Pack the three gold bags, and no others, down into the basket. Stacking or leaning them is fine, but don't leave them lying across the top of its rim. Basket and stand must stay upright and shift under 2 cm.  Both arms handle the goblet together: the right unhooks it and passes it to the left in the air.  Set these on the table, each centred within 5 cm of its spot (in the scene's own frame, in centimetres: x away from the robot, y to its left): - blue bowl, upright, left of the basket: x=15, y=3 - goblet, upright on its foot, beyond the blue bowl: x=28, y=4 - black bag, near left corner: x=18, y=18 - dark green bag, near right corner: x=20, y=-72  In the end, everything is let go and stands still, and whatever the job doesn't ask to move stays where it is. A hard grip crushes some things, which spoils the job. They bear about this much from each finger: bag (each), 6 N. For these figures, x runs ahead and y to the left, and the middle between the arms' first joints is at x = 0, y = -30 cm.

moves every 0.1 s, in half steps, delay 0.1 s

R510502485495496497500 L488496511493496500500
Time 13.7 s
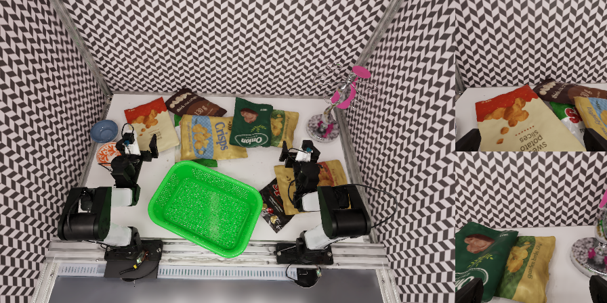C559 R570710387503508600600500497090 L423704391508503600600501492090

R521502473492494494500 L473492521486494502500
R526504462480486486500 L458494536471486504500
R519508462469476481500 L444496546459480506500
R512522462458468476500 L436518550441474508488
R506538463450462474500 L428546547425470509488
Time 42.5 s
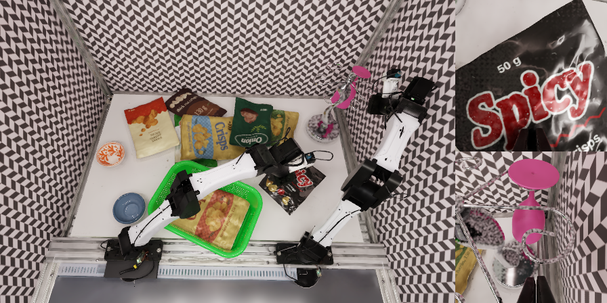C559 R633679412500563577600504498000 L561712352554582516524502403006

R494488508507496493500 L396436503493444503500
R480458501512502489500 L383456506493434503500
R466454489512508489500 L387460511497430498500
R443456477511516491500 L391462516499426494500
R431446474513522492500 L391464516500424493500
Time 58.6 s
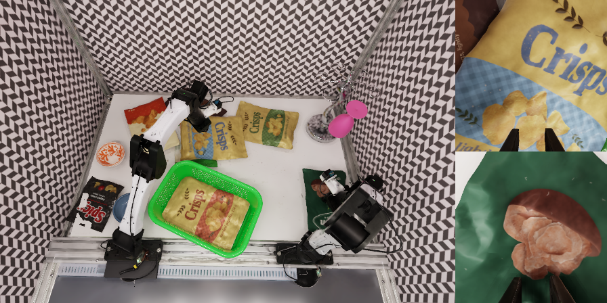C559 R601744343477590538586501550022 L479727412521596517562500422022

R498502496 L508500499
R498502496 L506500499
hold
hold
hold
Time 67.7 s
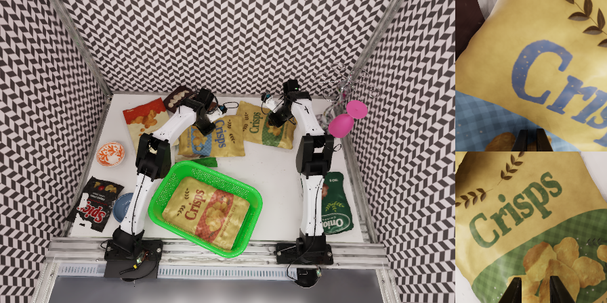C559 R552735427473592527570500571022 L483740419519595526559510420007

R497538518502504497500
R506526519504506498500 L499482494
R507524517503506500500 L499462492
R506528516 L498428479
R504532512 L497394469
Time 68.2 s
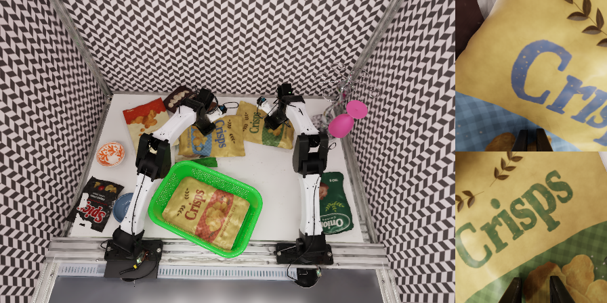C559 R550742429475593527570498571022 L483740419519595525558510419006

R505526511 L497402473
R506516509 L497408483
R504508508 L495420494507498497500
R505506506 L494434498507496497500
R505506506 L494440501508496499500
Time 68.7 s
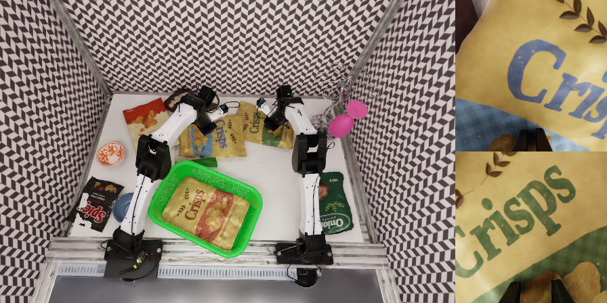C559 R550745430475593527570498571022 L483734415518596522557508418006

R504506505 L494446501508496499500
R505506503 L495448504508496499500
R505506503 L497456505508498499500
R503504502 L497476505
L496496502
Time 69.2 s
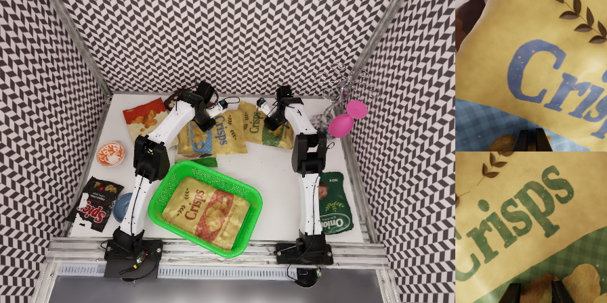C559 R550745430475593527571498570022 L483727415519595526558510419006

L496510499
L496514499
L497514500
L498514499
L498514499
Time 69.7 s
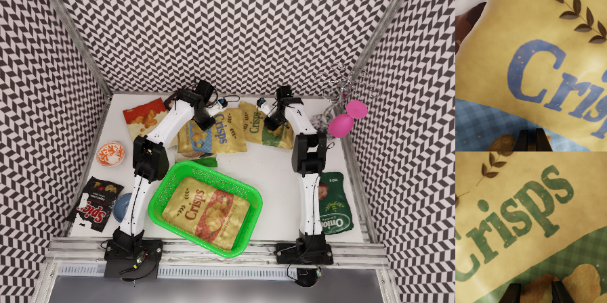C559 R550745430475593527571498570022 L483725415519594527558511419006

L498514499
L498514499
L500510500
L500508500
L502508501
L502508501
L500506503
L500506503
R502502501503500500485 L502484501501504498500
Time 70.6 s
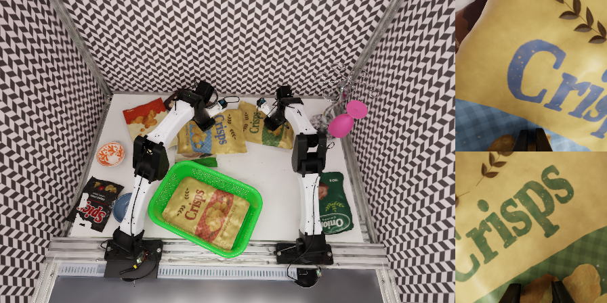C559 R550745430475593527571498570022 L483726415518595526558511419006

R502502501502500501485 L502464501503508495500
R503504500500500500492 L502448497505510493500
R502504494 L506438492506512492500
R500504493 L504432473499514494500
R500504493 L503418458493516495500
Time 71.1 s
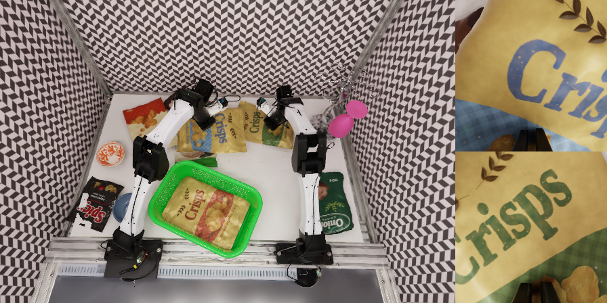C559 R550745431474592529571498570006 L483724415520594526556511418006

R500504493 L502410441491518496500
R502504494 L502426423487520498500
R502484494 L498456394480522501500
R500464493 L501454376484526499500
R500430493 L506442355489530495500
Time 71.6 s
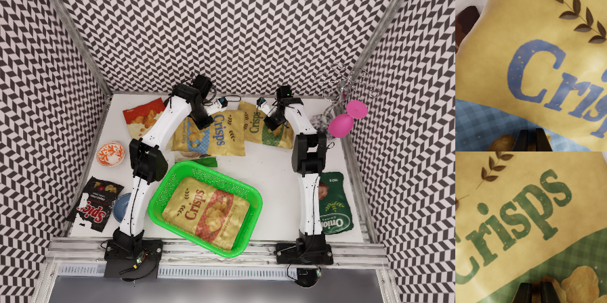C559 R550745431475592529571498570006 L482716405520596517549505413006

R501396496 L513430355496532488500
R498404499 L519438354501532484500
R497436490 L520452353499534484500
R499476477493498500500 L519470347496534485500
R499488477493498500500 L519478347494534484500
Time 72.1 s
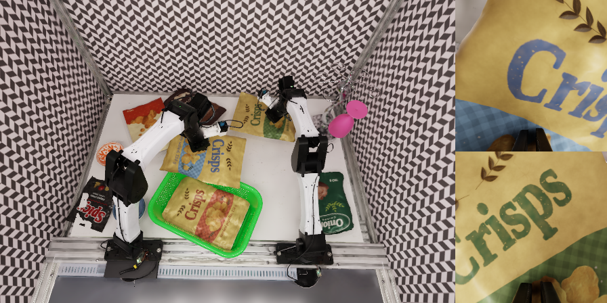C559 R550734433475592531571496570006 L481709374523597505532498405006

R498486486 L516488345493534485500
R498484489 L516494345493532485500
R497480493 L515510359496528485500
R497478498 L513526370495524487500
R497478500 L511546410496512488500
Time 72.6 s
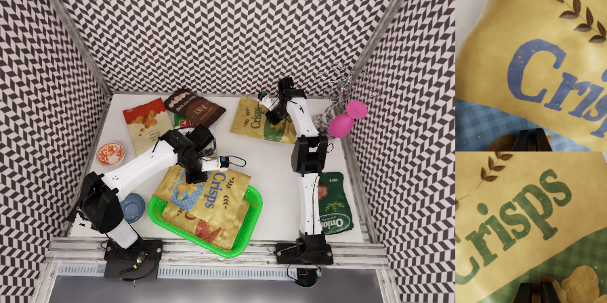C559 R550735430476593527571498570006 L482712343526596495512491401006

R498478503 L515558444499504487500
R497478505 L518566478501498488500
R497478505 L519566497502498487500
R497478505 L524548504503498485500
R498480506 L521538505502500487500
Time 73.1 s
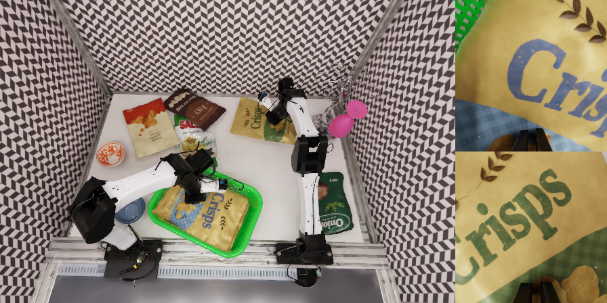C559 R550735430476594526571499570006 L481727333526596492508489401006

R498484506 L519530504501500488500
R498490503 L516528501499500492500
R499496502 L514528498497500493500
L511528495497500493500
L509530494496500495500
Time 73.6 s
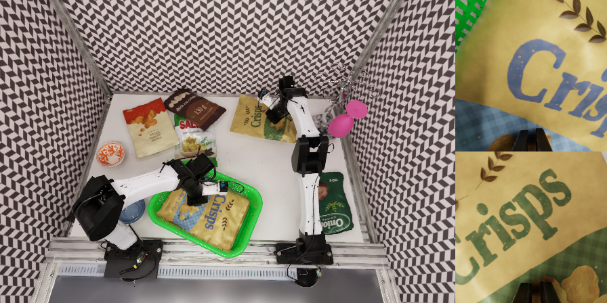C559 R550732431475593528571498570006 L482734334529596494508491401006

L506530495496500495500
L508518496496500495500
L509508494496500495500
L507498493496502495517
L505498493496500495517
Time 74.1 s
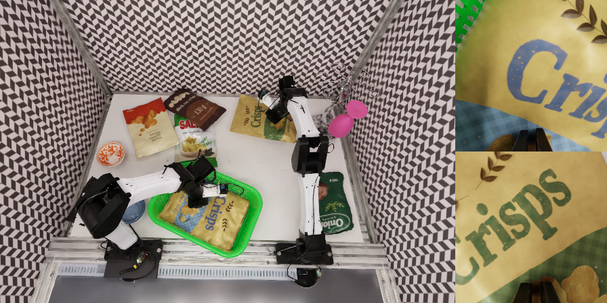C559 R550732431475593528571498570006 L483739334529595494508491401009

L503498495497500498510
L501500496
L502500494
L499500494
L499500494
L499500494
L499500494
L499500494
L499500494
L499500494
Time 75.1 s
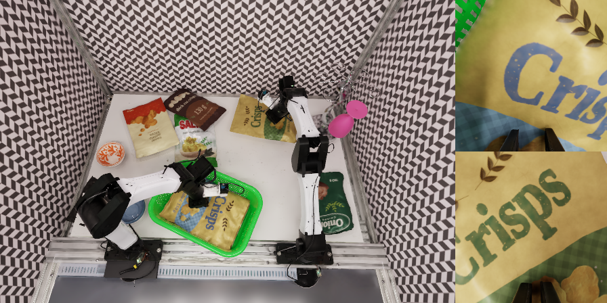C559 R550732431475593528571498570006 L483739334531595494508491401022

L499500494
L499500494
L501500496
R499478502502502501500 L502490497
R499456502506502502500 L504480501
R493426493508502503500 L506470502
R490408479509504504500 L508462506
R478404458503506502500 L512454511
R468414441496506502500 L511450515
R456444427487506501500 L507434522506494492500
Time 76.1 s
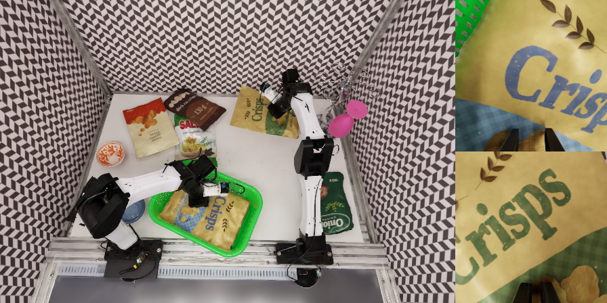C559 R549717429474590535572493569006 L483736333529595491508489401022

R451476417480506498500 L501420530510488490500
R448496400478508497500 L489392544514476483505
R446496392482512497500 L478372560518464478505
R439488382491514499500 L464358572520454475508
R431476386501514498500 L455354576520450475505
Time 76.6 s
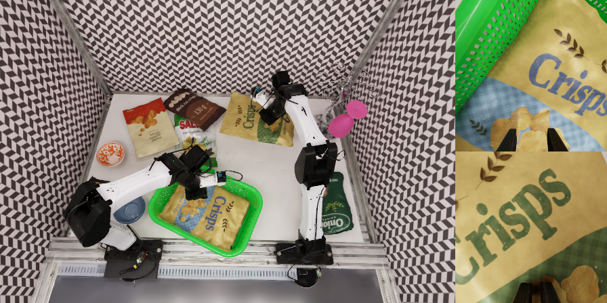C559 R538709410474593527572500570006 L482721338537593500518493402027

R424478388504514501500 L449356577520448475508
R422486392504516501500 L443358578520448475505
R425500391503518500500 L442360576520448475508
R427508391501520498500 L439360577520448475505
R429512389501520498500 L440364575520450475508
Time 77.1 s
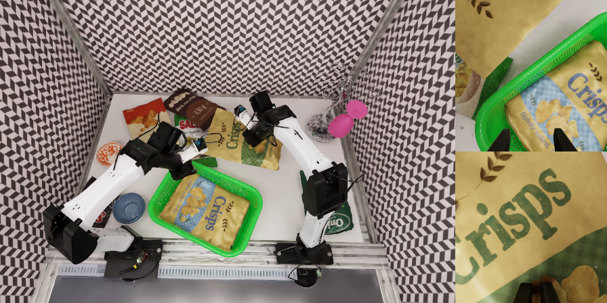C559 R523704386474592528572500569006 L474698352546586523546499411037

R430512390503522500500 L440368572522450476505
R431514389503524500500 L446382563519456479508
R432516391503524500500 L452394554518462481505
R432520391503524500500 L466424538515474486500
R434526393501526498500 L478454524510484492500
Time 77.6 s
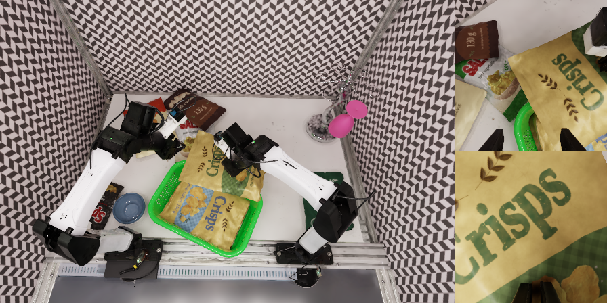C559 R503705356473592528573501568006 L463676366547575546571498430049

R437536395501526498500 L488474514507492497500
R437544398503528500500 L491476513508494499500
R450560418504528498500 L492474514510494497500
R459572437506528499500 L491472516511494498500
R477594474505526496500 L491474516511496498500
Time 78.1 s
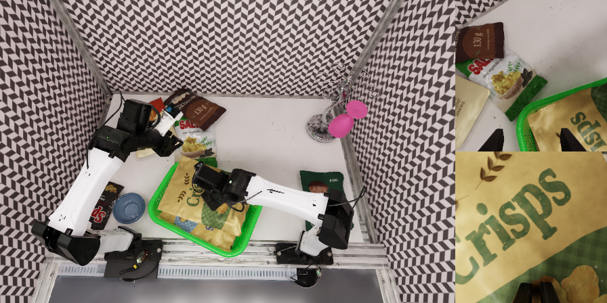C559 R490709332473592527575503566006 L462674366547575547573497432049

R490610498506524495500 L495478514508496499500
R496606512505518496500 L498488510507498500500
R494594515508514499500 L500492507
R491574513507510500500 L499498504
R490564515507508500500
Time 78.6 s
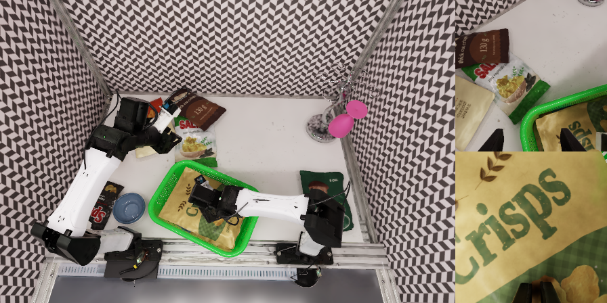C559 R488726327477593529581502559006 L461671368547572551575499434049

R494546513508506499500
R499534512507506497500
R503524510506506495517
R506522509506506495517
R510524507506506492510
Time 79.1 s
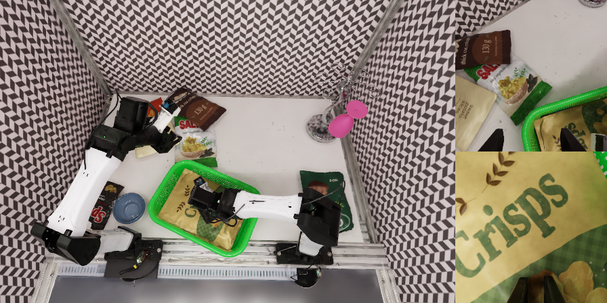C559 R486730328474592530581504558017 L461671369546572552575499434049

R510524507506506492500
R509524504504504491500
R508518503503502492500
R504508501
hold
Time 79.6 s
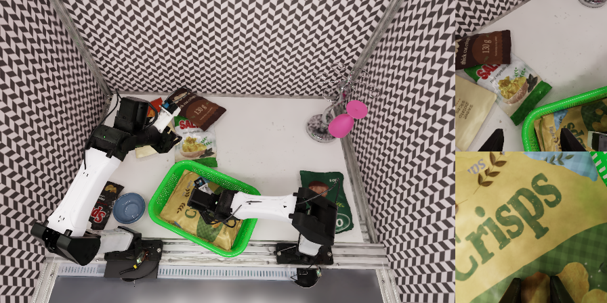C559 R487733329478592533583500557022 L461671369546572552575499434049

hold
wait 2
R499490502
R496480502
R495470504
R492460504
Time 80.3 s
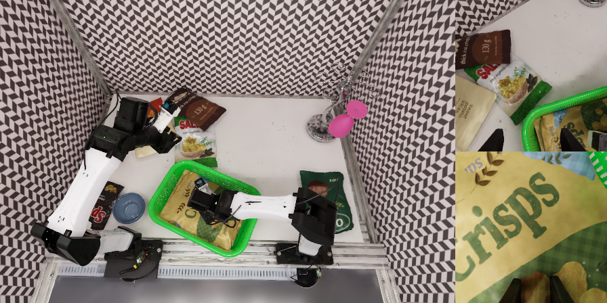C559 R487733329479592533583499556022 L461671369546572552575499434049

R493454507
R500452507
R523442516
R542428524
R575414535
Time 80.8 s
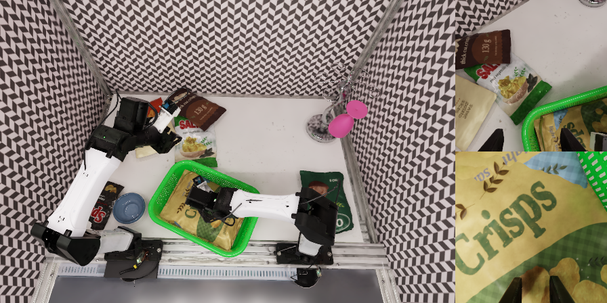C559 R487728329480592533583498556022 L461671369546572552575499434049

R601408544
R627418542
R643436536495492497500
R648450533501488488500
R647456530507484483500
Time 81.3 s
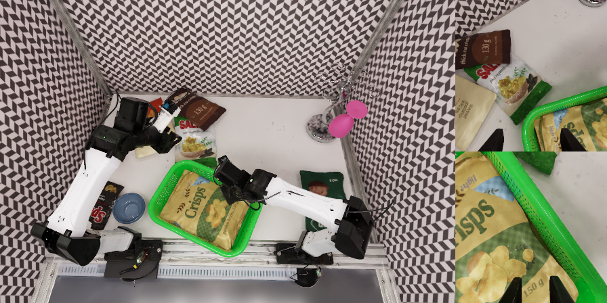C559 R508712341478590537586500551022 L461671369546572552575499434049

R647460527523478470500
R647460530537474458500
R648462535548472448506
R653458546553474445506
R653456553557474442506
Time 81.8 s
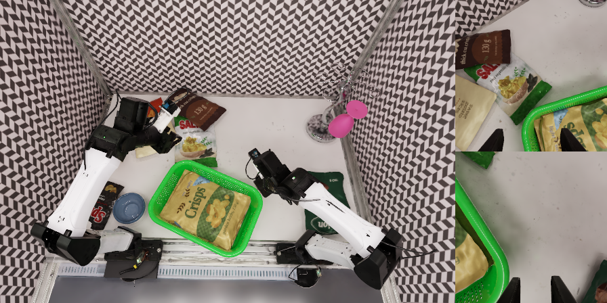C559 R538705348491585552580475554026 L461671369546572552575499434049

R649448560562474443500
R639442563563470444500
R634436567564468443500
R622430570566464444505
R609426574567460442505
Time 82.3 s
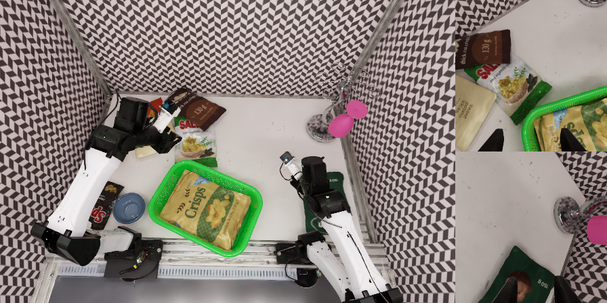C559 R573701356515563577563434542031 L461671369546572552575499434049

R597418578569456443505
R589410579570452442500
R577400578570452442500
R569398573570454442500
R559394566569456443505
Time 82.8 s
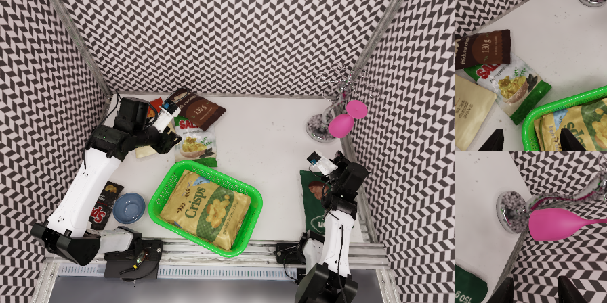C559 R601698367520535591540412525036 L461671369546572552575499434049

R556390556567462442505
R549388552566466444500
R547390548563470444500
R535390551561474445500
R526384557558478445500
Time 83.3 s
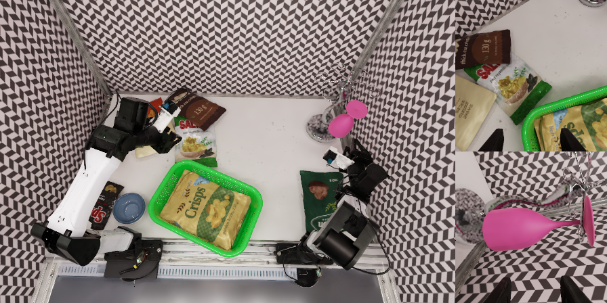C559 R615696377512510599523403507041 L461671369546572552575499434049

R505394538546484454500
R495412514536488466500
R487432498524492476500
R490452498516494484500
R494466498511494488500
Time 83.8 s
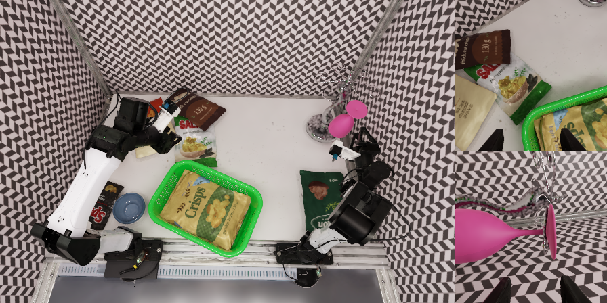C559 R620685385505487599503401487041 L461671369546572552575499434049

R494472501509494491500
R497476500506496492500
R500484500
R500494500
hold
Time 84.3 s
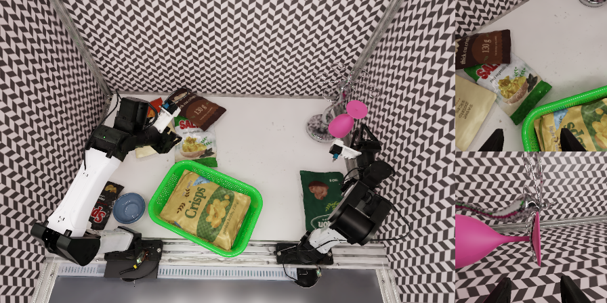C559 R618682385501483599499401483041 L461671369546572552575499434049

hold
hold
R502492518
R501486537
R502484550
R503498556
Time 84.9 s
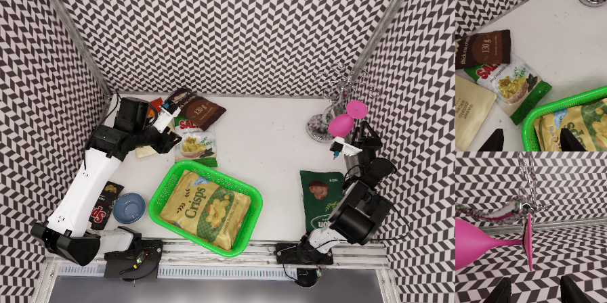C559 R618678388499481598497402481041 L461671369546572552575499434049

R510516546494504505500
R512524535493506507500
R511522530494506505500
R508516527495506504500
R507516522495504504500
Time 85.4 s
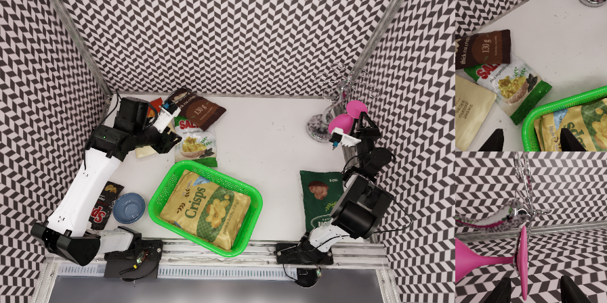C559 R618676395499481598498402481041 L461671369546572552575499434049

R507518515495504504500
R508520510495504504500
R506520509495504504500
R506518509495504504500
R504518508495504504500
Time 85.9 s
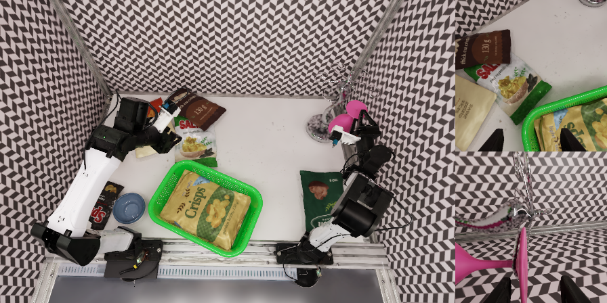C559 R618676396500481598498402481041 L461671369546572552575499434049

R504516505
R502510504
R502506501
hold
hold
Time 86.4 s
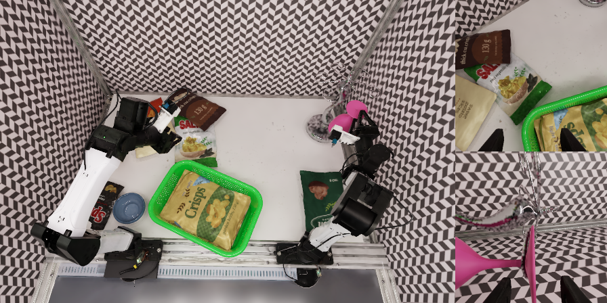C559 R619678397502483599499401483041 L461671369546572552575499434049

hold
hold
R498500499500498500481
R498498499500498500482
R498498499500498500468
R498496499500498500477
